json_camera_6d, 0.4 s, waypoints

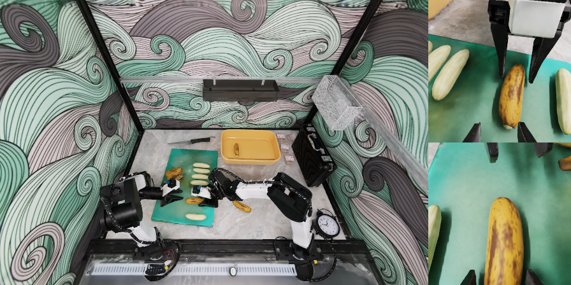R -67 294 879, -73 47 50, -1 -74 67, 42. L -166 258 853, 86 21 46, 18 73 -66, 30. Camera 892, 0 -65 -76
{"right": {"position": [-0.067, 0.294, 0.879], "rotation": [-0.687, -0.478, -0.548, -0.014, -0.744, 0.668], "gripper": 0.042}, "left": {"position": [-0.166, 0.258, 0.853], "rotation": [0.474, -0.654, -0.590, 0.181, 0.728, -0.662], "gripper": 0.030}}

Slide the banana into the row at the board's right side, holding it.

{"right": {"position": [-0.068, 0.291, 0.883], "rotation": [-0.665, -0.496, -0.558, 0.012, -0.754, 0.657], "gripper": 0.042}, "left": {"position": [-0.157, 0.266, 0.857], "rotation": [0.462, -0.635, -0.619, 0.162, 0.746, -0.646], "gripper": 0.031}}
